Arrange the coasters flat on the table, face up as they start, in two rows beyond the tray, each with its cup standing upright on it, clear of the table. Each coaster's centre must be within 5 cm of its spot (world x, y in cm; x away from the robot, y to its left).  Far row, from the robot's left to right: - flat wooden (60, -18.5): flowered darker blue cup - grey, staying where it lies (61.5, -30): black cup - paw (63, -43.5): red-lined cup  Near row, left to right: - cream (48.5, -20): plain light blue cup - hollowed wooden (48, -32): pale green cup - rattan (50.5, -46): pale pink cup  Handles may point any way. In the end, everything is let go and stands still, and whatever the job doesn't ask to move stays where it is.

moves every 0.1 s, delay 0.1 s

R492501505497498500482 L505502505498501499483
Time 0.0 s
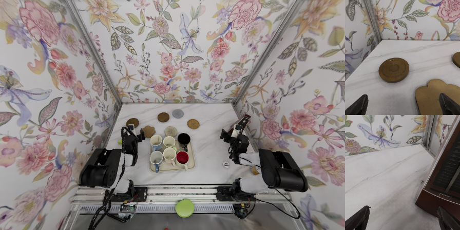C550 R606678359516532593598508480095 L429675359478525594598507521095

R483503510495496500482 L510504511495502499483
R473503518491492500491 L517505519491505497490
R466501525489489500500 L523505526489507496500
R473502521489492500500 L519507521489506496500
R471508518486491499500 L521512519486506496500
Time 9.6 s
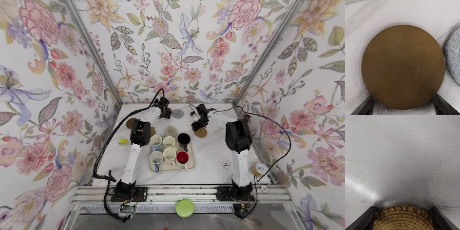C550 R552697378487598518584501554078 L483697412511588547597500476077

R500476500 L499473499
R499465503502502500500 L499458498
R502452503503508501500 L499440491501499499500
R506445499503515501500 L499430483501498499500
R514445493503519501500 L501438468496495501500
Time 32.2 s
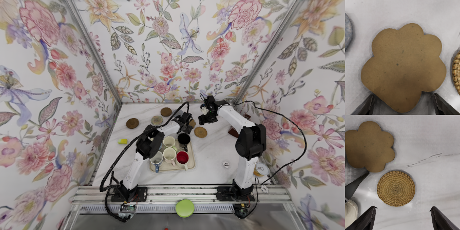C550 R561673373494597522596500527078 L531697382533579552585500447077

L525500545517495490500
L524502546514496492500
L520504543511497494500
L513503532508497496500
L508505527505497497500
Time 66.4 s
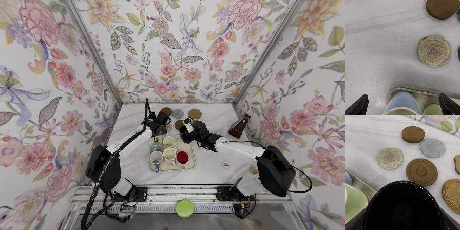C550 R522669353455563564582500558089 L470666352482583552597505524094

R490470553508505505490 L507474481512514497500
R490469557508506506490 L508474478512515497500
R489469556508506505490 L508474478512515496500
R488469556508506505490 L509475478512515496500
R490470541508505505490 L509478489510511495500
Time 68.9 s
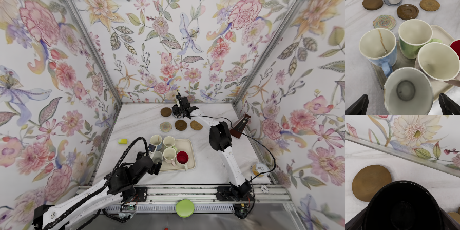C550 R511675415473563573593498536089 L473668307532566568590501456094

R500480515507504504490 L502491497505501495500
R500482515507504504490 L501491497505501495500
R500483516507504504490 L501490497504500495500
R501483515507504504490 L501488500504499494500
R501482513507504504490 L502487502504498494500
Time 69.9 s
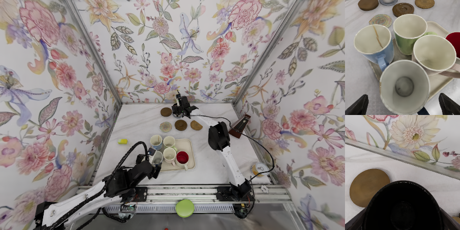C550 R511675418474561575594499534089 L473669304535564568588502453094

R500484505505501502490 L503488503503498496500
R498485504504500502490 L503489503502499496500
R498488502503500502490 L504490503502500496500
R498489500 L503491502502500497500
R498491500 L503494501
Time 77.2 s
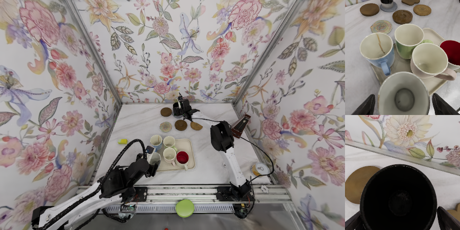C550 R515677414475559577595499531094 L471659304540559570588497453059

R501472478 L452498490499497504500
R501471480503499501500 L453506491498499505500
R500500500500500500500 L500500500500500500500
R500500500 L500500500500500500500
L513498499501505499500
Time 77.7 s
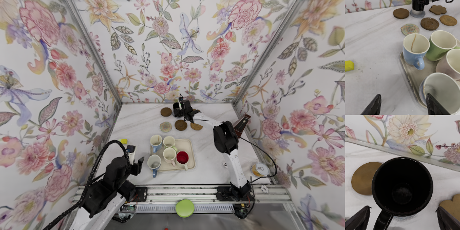C550 R515675410475558577595499531094 L460659302536560572590498457059

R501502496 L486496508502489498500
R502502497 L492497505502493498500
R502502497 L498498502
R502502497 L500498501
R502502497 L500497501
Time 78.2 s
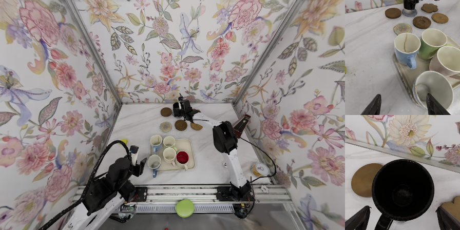C550 R515675410475558577595499531094 L456659304528559576594498466059

R501502497 L500497502
R501502497 L500498501
R502502497
R502501497
R501499498
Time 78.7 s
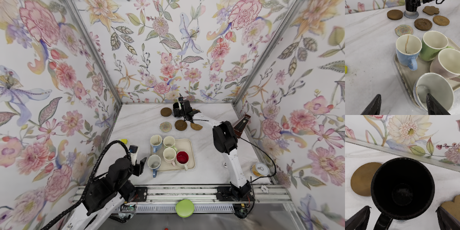C550 R515676410475559577595499531094 L456658305528558577595497468059

R500496499
R501495500
R501495500
R501490497 L508503498499500501536
R501485493 L517507496499500501536
R500479486 L526514494499498502519
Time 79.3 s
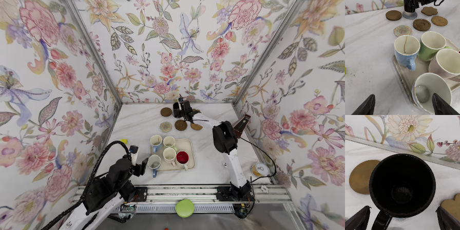C550 R516677409476560576595499531094 L461658303534557575592497460094

R499473481 L523521496498490502500
R496474483 L511518501500485502500
R491478474501496501500 L503513504502483500500
R489486465500494500500 L501508505503485498500
R489494457499491500500 L500505504503490499500
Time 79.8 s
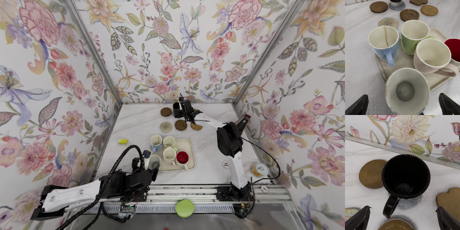C550 R516671402475561576595499532094 L470665300531561573592499462094

R486494455499490501500 L497504504502493500500
R484492458501489502500 L494501505502494501500
R487491459502488502500 L493501504502496502500
R490492459502487502500 L493502503501497503500
R493493458502487502500 L493502502501498504500
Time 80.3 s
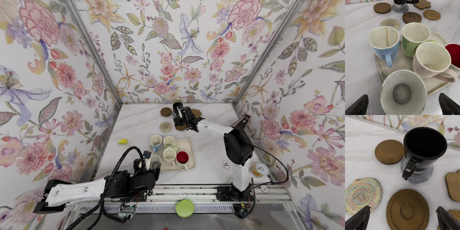C550 R515673381470566569591499541094 L472665300529559575594496467094

R492491473502489502500 L494503502501498504500
R495490472502489502500 L494503501501499504500
R498490469502488502500 L495503501500499504500
R504494459501487501500 L497502500
R499491470502489502500 L498501500
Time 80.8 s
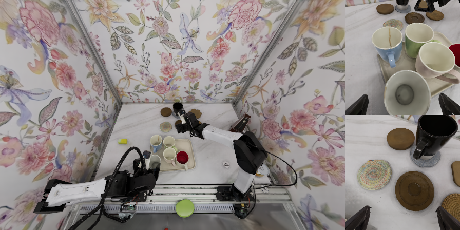C550 R518673367464568564587499550094 L470666301526559576595499469094

R498488472502488502500
R500489469502488502500
R505492459500486501500
R501492469501488501500 L501498500
R498491468500488500500 L501498500
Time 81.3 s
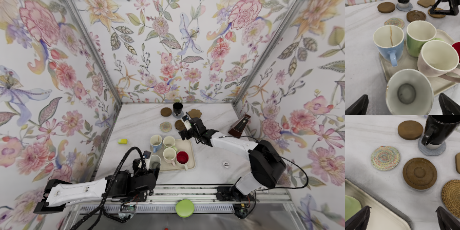C550 R522670355457567561581500558094 L470666301525560576595500469094

R498494463499487499500 L501498500
R502497452497486498500 L501498500
R501497464498488498500 L502498500
R498497464498488498500 L502498500
R496499461497488498500 L502499500
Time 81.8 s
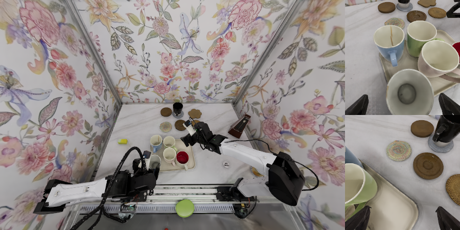C550 R523666344451567556575500566094 L470666301525560576595500469094

R497501450496486497500 L502498500
R498500462497489498500 L502498499
R497502463497489498500 L502499499
R495508461497489497500 L502498500
R494511452496487496500 L501499500
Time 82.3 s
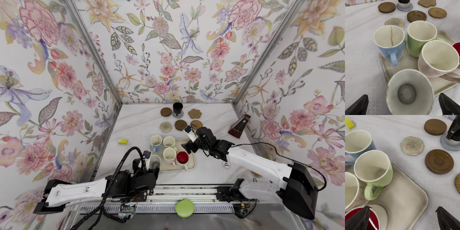C550 R522665329446569549567500574094 L470666301525560576595500469094

R496508463497490497500 L502499500
R497509470498492497500 L501499499
R497512474498494497500
R496515473497493497500
R497512477498495498500
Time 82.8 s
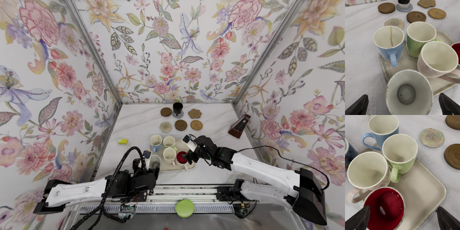C550 R520668315443571540558500582094 L470666301525560576595499469094

R498509482498496499500
R498506486499497499500
R498506489
R499507490
R499508490499498499500
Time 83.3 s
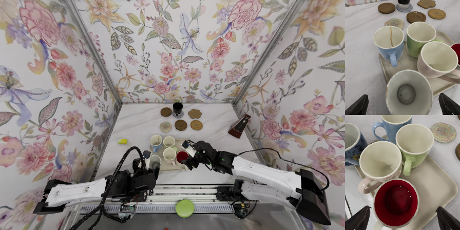C550 R520670310442573538555500584094 L470666301525560576595499469094

R498506491
R497504492
R497504493500498501500
R497502496
R496500498
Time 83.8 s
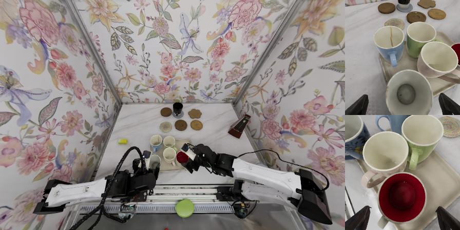C550 R520672307443574536554501584094 L470666301525560576595499469094

R496498499
R496499499
R496499499
R496499499
R496499498
R497500498
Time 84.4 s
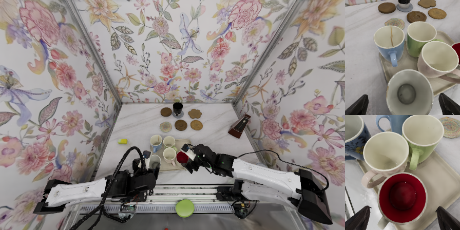C550 R519672307442573536553501584094 L470666301525560576595499469094

hold
hold
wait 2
L504507501500502500500
L507513502499504500500
L507514501499504501500
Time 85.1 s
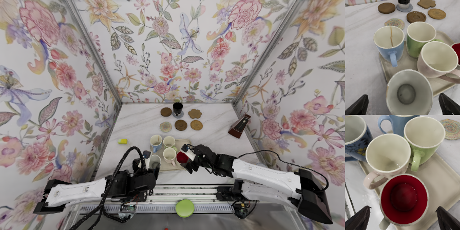C550 R519672307441572536553501585094 L470666301526559576595498468094

L507517502499504502500
L508517502499505501500
L507518503499504501500
L508516503499504501500
L508513502499504501500
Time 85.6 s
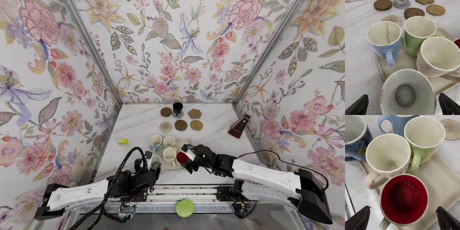C550 R519672307441572536553501585094 L472671302528560575594499466094

L508512502500503501500
L506514503499503501500
L505515504
L504513503
L505509501
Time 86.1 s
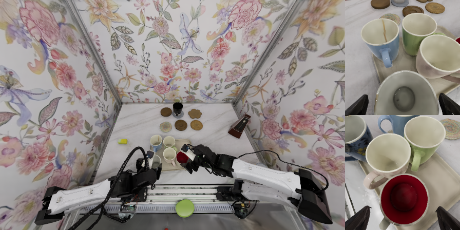C550 R519672307441573536553501585094 L473673303528561574594499465094

L505507500
L503508500
L502508500
L502508500
L501507500
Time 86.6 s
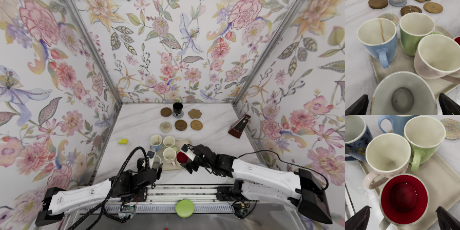C550 R519672307441573536553501585094 L473674303530561574593499463094

L501504500
hold
hold
hold
hold
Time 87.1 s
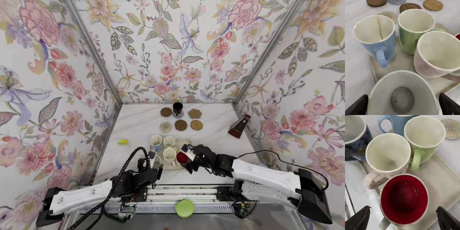C550 R519672307441573536553501585094 L474675303530561573593499463094

hold
L499500500500500500464
L499500500500500500464
L500500500500500500480
L500500499500500500479
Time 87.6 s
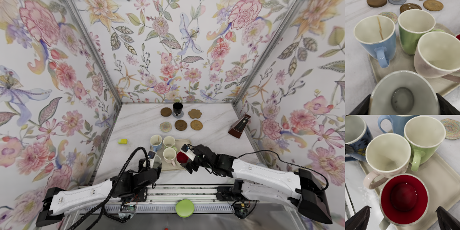C550 R519672307441573536553501585094 L474675303530561574593499463080

L500495499500500500479
L500491499
L499485500
L499479500
L499474501
L499471501
L498468502
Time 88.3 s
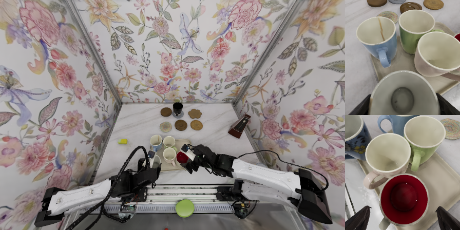C550 R519672307441573536553501585094 L473672302529563572593501462080

L496464503502499497490
L491459506503499497490
L485456507504499496490
L475460511504500496490
L468466513504502497490
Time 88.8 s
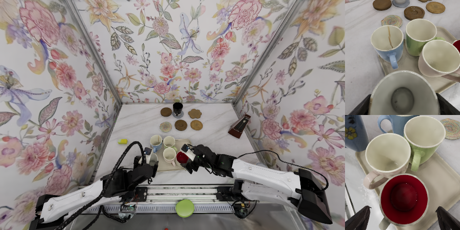C550 R519672307441573536553501585094 L467663304527564572594500465080

L477475510504504498490
L485481511504509499490
L492483516504514498490
L484482525506512496490
L499478521510516496490
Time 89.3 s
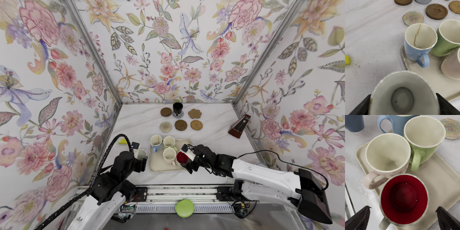C550 R519672307441573536553501585094 L448665310515569571598499480080

L511478528512521497490
L514477537514522497490
L500479548514515497490
L498478542514510499490
L502474545516510500490
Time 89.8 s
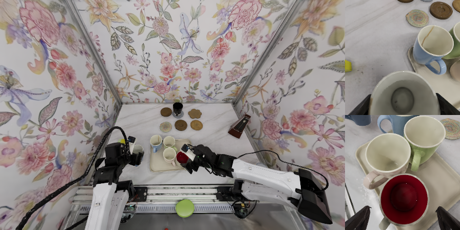C550 R519672307441573536553501585094 L446667317524571566595494471080

L505472549516509500490
L503471558516508499490
L502469550515506499490
L503462554518505500490
L505455557520505500490
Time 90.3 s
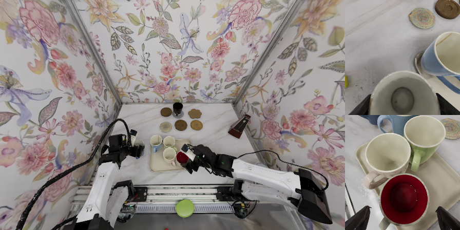C550 R519672307442573536553501585094 L444672330528573563594493467080

L506456566519505500490
L505461555517503500490
L507462554516502499490
L508462555515502499490
L509462563514501499490
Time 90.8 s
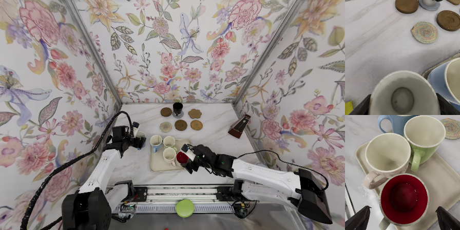C550 R519672307442573536553501585094 L446670345530571564592494462080

L507463554515501499490
L508463553515500499490
L510463555514500499490
L513464562513501499490
L511465553514500499490
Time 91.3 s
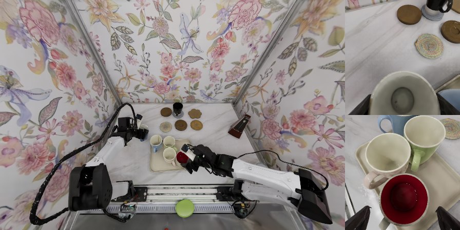C550 R519672307442573536553501585094 L449669360531570564592495461080

L512465552514500498490
L514465553513500498490
L518464561512500498490
L515465551513500498490
L516465549513500498490
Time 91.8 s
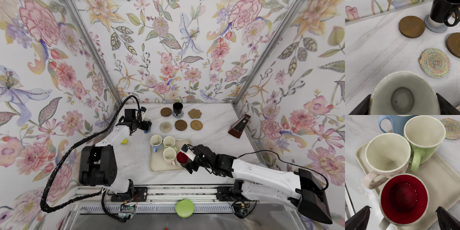C550 R519672307442573536553501585094 L453668375531569565592497460080

L518467549512500498490
L522467557511500498490
L519469546510500498490
L520471543509500497490
L521472543508500497490
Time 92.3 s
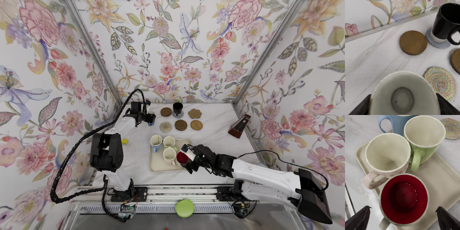C550 R519672307442573536553501585094 L458666388531568567592498460080

L526472551509500497490
L523473541509500497490
L524474538508500497490
L525474540508499497490
L529473548508500498490
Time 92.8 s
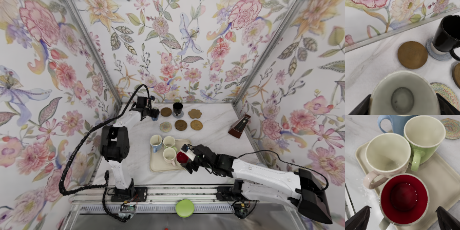C550 R519672307442573536553501585094 L465666401531568567591498459080

L525475539508500498490
L527478535507500497490
L528481535507499497490
L530480540507499497490
L527480533508500497490
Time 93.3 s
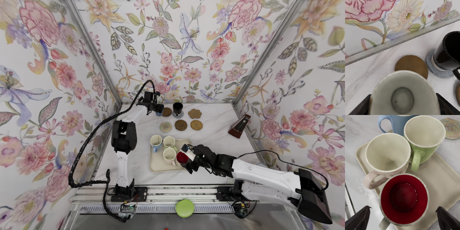C550 R519672307442573536553501585094 L475667414531567567591499459080

L524482526507500497490
L520482522507499497490
L519481524508499497490
L518481522508499497490
L517480519508499497490
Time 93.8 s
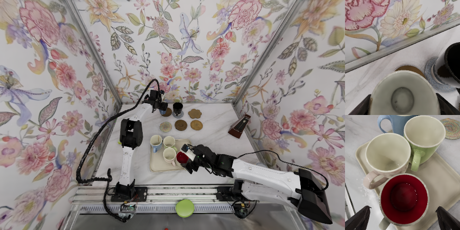C550 R519672307442573536553501585094 L481670420531568567591499459080

L514478516508500496490
L513477515508500496490
L512477515509500496490
L513479515509500496490
L515480515509500496490
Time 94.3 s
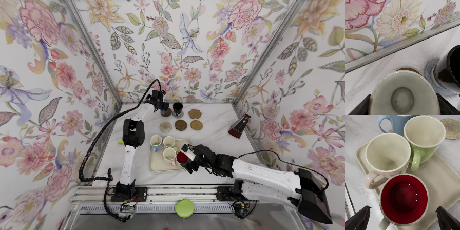C550 R519672307442573536553501585094 L482672421531569566591499459080

L515479516509500496490
L514479515509500496490
L512479514509500496490
L510479512509500496490
L510479512508500496490
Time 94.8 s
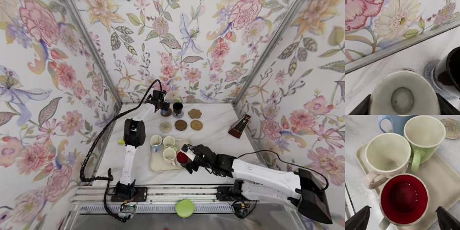C550 R519672307442573536553501585094 L483672422531568566591499459080

L510479512508500496490
L509479512508500497490
L508481510508500497490
L504483508506500498490
L501488505504500499490
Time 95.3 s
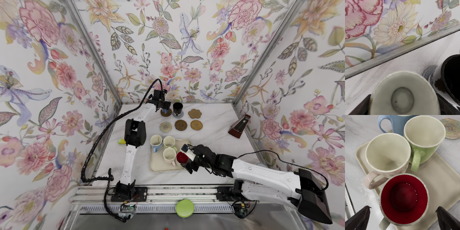C550 R519672307442573536553501585094 L486669425533564570591499459080

L499492502
L498497501
L498500499
hold
R497506503 L499504499
R494512505 L499508498
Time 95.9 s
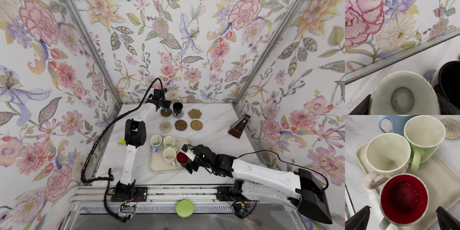C550 R519673307442573536553501585094 L487667426533562571591499459080

R494511505 L499508498
R493509506 L499511498
R491504507503500503500 L498512497
R490505508503500503500 L498512497
R491505507502500503500 L499512497
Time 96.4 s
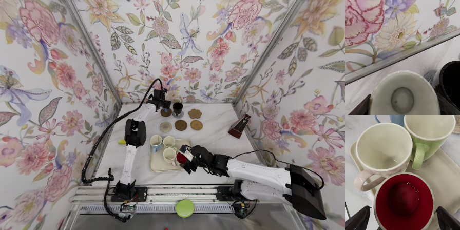C550 R517679308443575535553501585094 L487669426533562571591499459080

R492503506502500503500 L499510497
R493502506502500503500 L499510497
R493503506503500503500 L499512497
R493504506502500502500 L499514496
R495502505 L499511496
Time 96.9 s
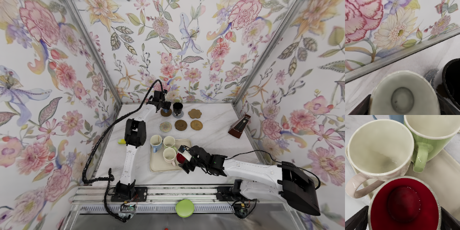C550 R516681309443574535553501585094 L487671426533562571591499459080

R495499505 L499509497
R496496504502500502500 L499506497
R497497504502500502500 L500505497
R497497504 L500505497
R497497503 L499506496
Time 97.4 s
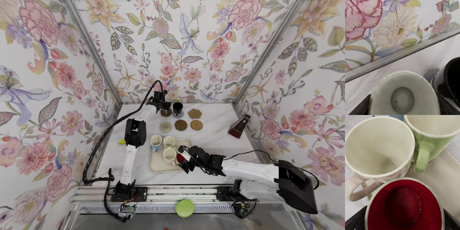C550 R515682309443574535553501585094 L487672426533562572591499459080

R498498503 L499505497
R499498502 L499503497
L500503496
L499504496
L499503496
